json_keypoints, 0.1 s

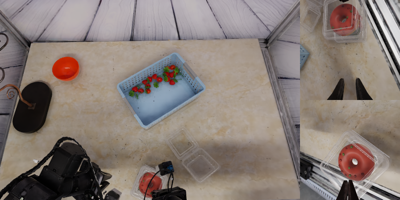R 105 -12 111, 28 46 -84, 20 -89 -42, 0. L 149 138 119, 6 -53 -85, -89 36 -28, 18. Camera 156 7 761, 37 -1 -93, -2 -100 0
{"right": {"points": [71.8, -66.8, 211.7, 103.3, -2.9, 114.7, 107.3, -20.6, 106.3]}, "left": {"points": [142.8, 201.7, 221.2, 132.8, 145.0, 114.2, 166.2, 131.7, 124.7]}}

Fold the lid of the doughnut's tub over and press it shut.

{"right": {"points": [69.8, -60.4, 204.9, 104.1, 5.0, 109.8, 108.1, -12.6, 101.3]}, "left": {"points": [140.9, 200.7, 226.1, 125.2, 142.8, 120.4, 159.3, 128.3, 130.2]}}
